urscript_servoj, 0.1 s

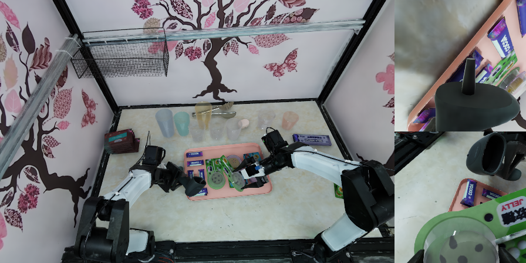R joints 25 96 57 -34 -58 -89, 232 -41 123, -21 84 -51, 88 38 26, 64. L joints -8 78 36 -25 33 -64, 261 187 66, 27 -56 -78, 69 -45 57, 33. Camera -120 76 886, 60 5 -79, 2 -100 -5
servoj([0.4352, 1.6695, 0.9873, -0.6010, -1.0076, -1.5463]) # right
rq_move(74) # right
servoj([-0.1409, 1.3606, 0.6355, -0.4429, 0.5731, -1.1130]) # left
rq_move(162) # left

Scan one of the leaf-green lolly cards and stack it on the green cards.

servoj([0.3835, 1.6589, 1.0216, -0.7816, -0.9343, -1.4292]) # right
rq_move(103) # right
rq_move(255) # left
